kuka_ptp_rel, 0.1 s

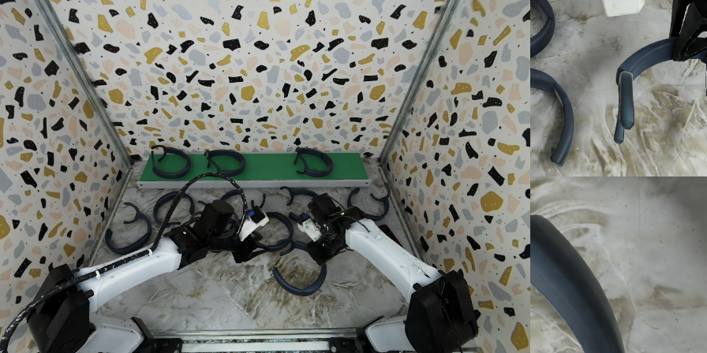R joints 26 80 60 -62 -3 -9, 230 -188 112, 12 11 -99, 56 -83 -3, 13. L joints -43 80 54 -13 24 6, 238 -16 176, 23 -78 -58, -90 -39 17, 40. Camera -144 -25 876, 68 0 -74, -1 -100 0

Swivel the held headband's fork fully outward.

R: PTP_REL {A1 0.14, A2 0.07, A3 0.03, A4 -0.05, A5 0.17, A6 0.26}
R: GRIP(0.0)
L: PTP_REL {A1 0.00, A2 0.02, A3 0.15, A4 -0.11, A5 -0.06, A6 -0.11}
L: GRIP(40.4)
